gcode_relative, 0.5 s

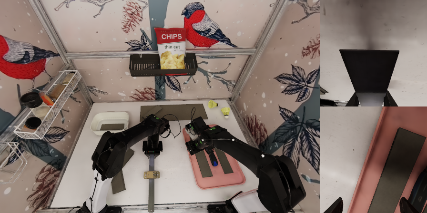R 291 -176 88, 26 9 -96, 41 -91 2, 67. L 253 62 64, -26 9 -96, 1 -100 -10, 27. Camera -62 18 811, 68 -1 -73, -2 -100 -1

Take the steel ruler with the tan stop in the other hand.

T1 G91 G1 X-75.4 Y80.9 Z-5.2 A-2.1 B2.2 C38.6 S62.2
T2 G91 G1 X0.0 Y0.0 Z0.0 A0.0 B0.0 C0.0 S12.6
